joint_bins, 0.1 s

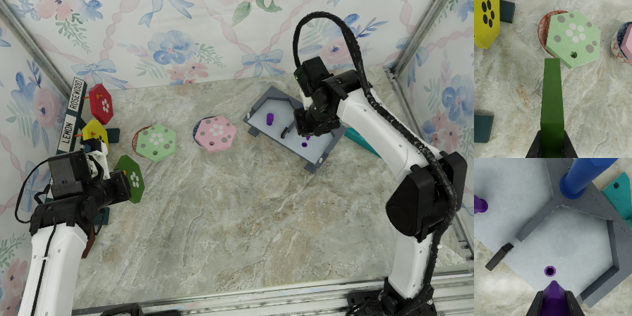R joints 20 118 111 -68 7 15, 437 -170 153, 27 -3 -96, 5 -100 4, 19. L joints 9 70 54 -37 11 -4, 326 319 172, 60 -11 -79, 8 -98 20, 15. Camera 3 52 853, 47 -2 -88, -9 -100 -2

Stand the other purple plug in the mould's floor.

128 128 128 128 128 128 0 136 134 130 127 131 141 0
